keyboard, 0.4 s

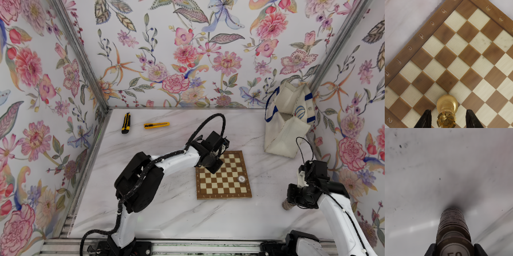R 405 799 301, 9 96 27, 96 -1 -28, 38. L 100 814 461, 34 89 30, 69 -2 -73, 36. Camera 888, 0 77 64, 100 0 0

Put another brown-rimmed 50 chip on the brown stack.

R> f7 x11 L> d1 f5
